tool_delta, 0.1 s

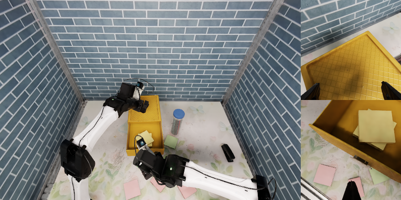R -16 676 251, -30 81 51, 83 -3 55, 0. L -60 624 567, 37 66 66, 87 -1 -48, 93. Camera 888, 0 73 68, 100 0 0

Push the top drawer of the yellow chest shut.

R503495500502508504500 L513506500502504499501
